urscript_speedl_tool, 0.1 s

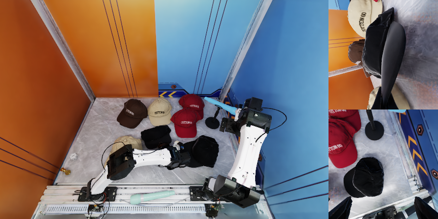R 344 592 364, 14 91 38, 94 0 -34, 90. L -23 792 389, -32 46 83, 17 89 -43, 5. Camera 891, 0 76 65, 100 0 0

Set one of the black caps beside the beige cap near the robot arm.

speedl(in_tool([0.000, 0.000, 0.000, 0.00, 0.00, 0.00]), a=5) # right
rq_move(0) # right
speedl(in_tool([0.004, -0.171, -0.075, 0.09, 0.01, 0.02]), a=5) # left
rq_move(255) # left
